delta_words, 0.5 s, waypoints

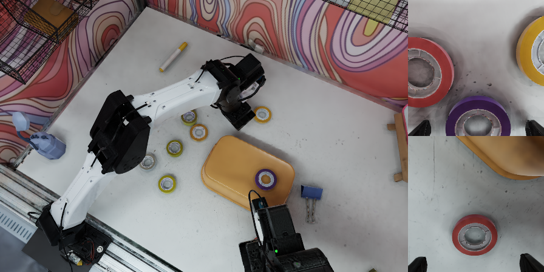R 136 690 -15, -2 99 11, 98 -1 22, 81. L 82 727 365, 21 96 16, 62 0 -79, 81. Camera 742, -1 93 37, 100 1 0

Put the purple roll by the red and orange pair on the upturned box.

R right 0 tipaway 0 open 1 L left 3 down 12 tipaway 0 open 1
